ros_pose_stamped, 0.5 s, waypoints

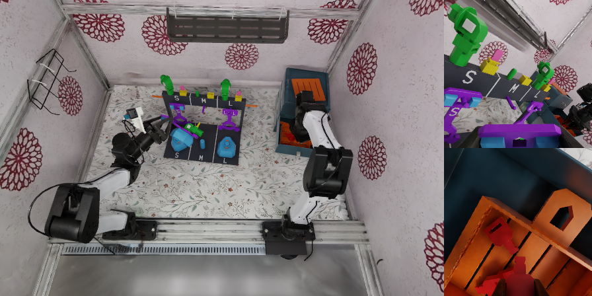R 368 -373 131, 20 -22 -95, -92 -39 -10, 23. L 355 166 258, 78 -62 9, -54 -60 60, 64. Camera -150 -33 972, 48 -1 -88, 0 -100 2
right_pose: {position: {x: 0.3685, y: -0.3733, z: 0.1306}, orientation: {x: 0.820, y: -0.552, z: 0.146, w: 0.037}}
right_gripper: {position: 0.0229}
left_pose: {position: {x: 0.3551, y: 0.1656, z: 0.2579}, orientation: {x: 0.675, y: -0.010, z: 0.585, w: 0.450}}
left_gripper: {position: 0.0636}

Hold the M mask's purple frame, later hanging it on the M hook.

right_pose: {position: {x: 0.3663, y: -0.3819, z: 0.1224}, orientation: {x: 0.811, y: -0.564, z: 0.141, w: 0.063}}
right_gripper: {position: 0.0000}
left_pose: {position: {x: 0.3552, y: 0.1656, z: 0.2577}, orientation: {x: 0.675, y: -0.011, z: 0.585, w: 0.450}}
left_gripper: {position: 0.0225}
